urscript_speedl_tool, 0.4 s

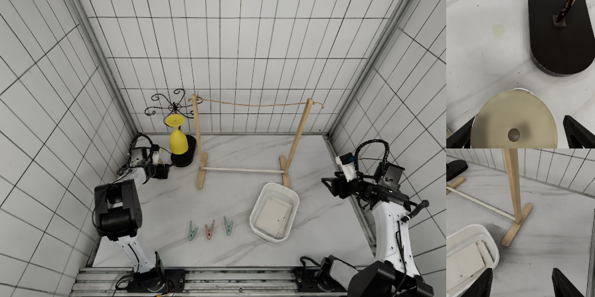R 411 667 420, -35 58 74, 91 1 42, 61. L -305 827 568, 8 78 62, 99 0 -14, 86. Camera 896, 0 76 64, 100 0 0

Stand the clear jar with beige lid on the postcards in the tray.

speedl(in_tool([-0.001, 0.001, 0.000, -0.01, 0.00, 0.00]), a=5) # right
rq_move(85) # right
speedl(in_tool([-0.001, 0.001, 0.024, 0.00, 0.00, -0.01]), a=5) # left
rq_move(15) # left
